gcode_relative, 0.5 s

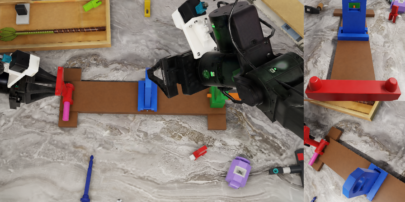R 317 -57 183, 36 61 -71, 50 -77 -41, 88. L 325 177 67, -1 -97 -26, -100 1 1, 16. Camera -4 -6 834, 36 -2 -93, 1 -100 3

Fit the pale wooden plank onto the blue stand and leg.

T1 G91 G1 X28.8 Y-43.0 Z-16.9 A-3.8 B0.2 C0.4 S89.2
T2 G91 G1 X0.0 Y0.0 Z0.0 A0.0 B0.0 C0.0 S13.5
